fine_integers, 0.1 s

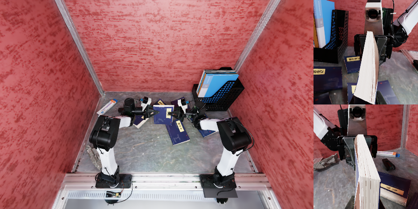R 366 -32 207, 13 99 -3, 99 -14 -10, 17. L 370 51 211, 3 -100 -2, -99 -3 11, 17. Camera -119 62 883, 63 -1 -78, 0 -100 1
36629,-3196,20727,-13697,-10790,-12203,1745,36970,5095,21148,12927,-11300,11412,1654

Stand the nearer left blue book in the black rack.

35964,-3308,22003,-13128,-11201,-12342,0,36467,5061,21821,12366,-11746,11460,0
